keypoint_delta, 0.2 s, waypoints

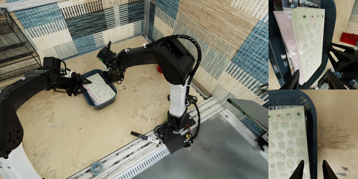R -139 634 514, -35 90 26, 83 17 53, 35. L -245 596 450, 61 69 38, 56 -72 41, 49. Camera 701, 0 81 58, 100 0 0

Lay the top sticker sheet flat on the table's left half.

R501506500 L506509505499498505493505501
